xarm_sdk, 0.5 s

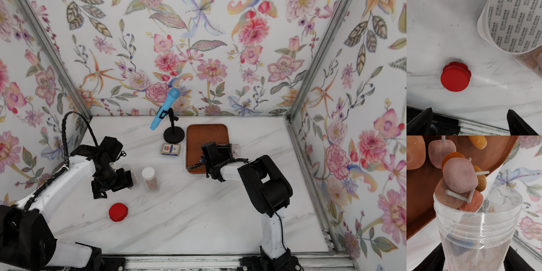R 455 -197 81, 77 -45 -45, 58 21 78, 63. L 238 249 137, 4 -2 -100, 37 -93 4, 88. Camera -131 -63 894, 64 -1 -76, -1 -100 0
right.set_servo_cartesian([454.7, -197.3, 80.8, 119.9, 25.3, 73.3])
right.set_gripper_position(576)
left.set_servo_cartesian([237.6, 249.5, 136.8, 178.0, -1.6, 22.1])
left.set_gripper_position(805)

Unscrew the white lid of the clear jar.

right.set_servo_cartesian([459.6, -204.9, 124.4, 121.0, 35.9, 79.6])
right.set_gripper_position(410)
left.set_servo_cartesian([314.2, 160.3, 164.5, 179.8, 0.8, -29.6])
left.set_gripper_position(729)
